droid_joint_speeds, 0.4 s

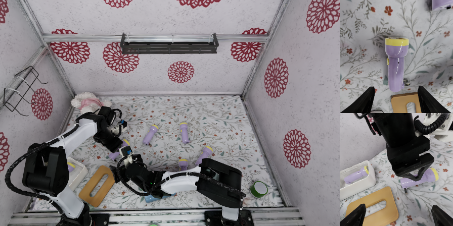R joints 72 105 55 27 23 26, 213 156 131, 64 69 -35, 64 -72 -25, 90. L joints -12 98 72 -56 5 24, 323 217 85, 11 -10 -99, -61 -79 1, 68. Camera -139 -42 887, 64 -2 -77, -3 -100 1

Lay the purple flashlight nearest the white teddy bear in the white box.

[0.00, 0.00, 0.00, 0.00, 0.00, 0.00, 0.04, -0.01, 0.08, -0.12, 0.22, -0.02, 0.02, 0.27]
